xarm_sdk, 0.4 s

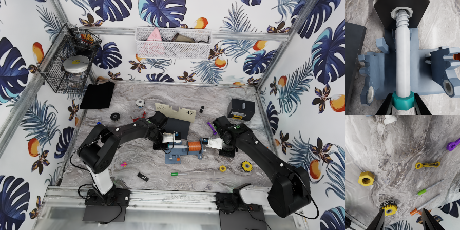R 220 -255 118, 18 -21 -96, 95 -21 22, 49. L 256 41 50, -1 -45 -90, -100 -3 3, 26. Camera -144 17 936, 56 0 -83, 3 -100 2
right.set_servo_cartesian([219.8, -255.2, 117.7, 166.9, 9.2, 75.6])
right.set_gripper_position(445)
left.set_servo_cartesian([256.4, 40.6, 49.5, 178.1, -26.4, -87.7])
left.set_gripper_position(241)

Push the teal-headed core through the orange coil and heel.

right.set_servo_cartesian([188.5, -250.4, 94.2, 170.7, 19.0, 92.4])
right.set_gripper_position(455)
left.set_servo_cartesian([266.5, 31.1, 55.2, 180.8, -26.6, -88.3])
left.set_gripper_position(114)
